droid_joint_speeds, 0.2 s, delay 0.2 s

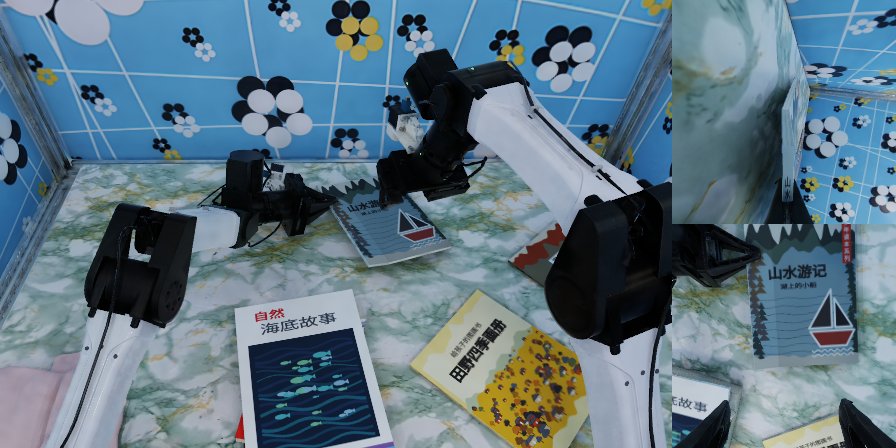R joints 21 128 128 -71 -7 2, 465 -106 167, 26 22 -94, 34 -93 -13, 77. L joints -15 156 114 20 48 -75, 597 13 32, 39 -88 -28, 16 -23 96, 4. Camera -101 12 716, 68 -1 -73, -1 -100 0

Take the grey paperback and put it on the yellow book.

[0.00, 0.00, 0.02, -0.02, 0.00, 0.00, 0.17, 0.00, 0.00, 0.00, 0.00, 0.00, 0.01, 1.00]
